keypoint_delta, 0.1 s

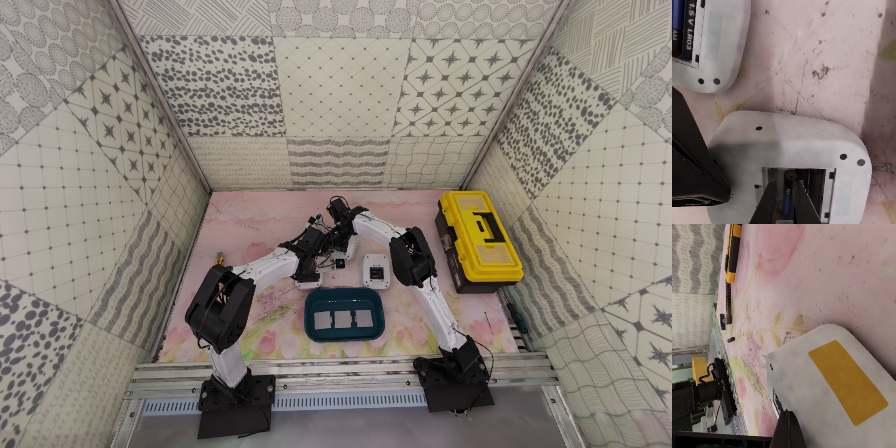R -70 839 496, -76 55 -35, 40 82 40, 0. L -64 843 444, 10 93 36, 6 35 -93, 12. Camera 902, 2 80 61, 100 -2 0

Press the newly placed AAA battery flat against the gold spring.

R502506500501506502502505502 L501505501496499505497505490
